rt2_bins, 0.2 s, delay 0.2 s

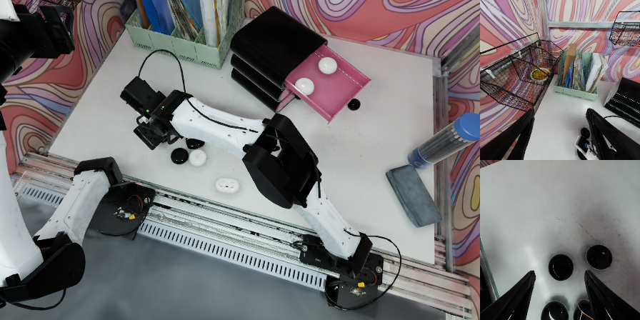R 191 253 63, 23 48 -84, 91 -42 1, 68. L 198 362 387, 93 23 -27, 24 -97 0, 72. Camera -96 -66 696, 38 10 -92, 28 -96 0

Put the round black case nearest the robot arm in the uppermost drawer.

0 128 128 120 128 128 128 70 128 128 128 128 128 128 63
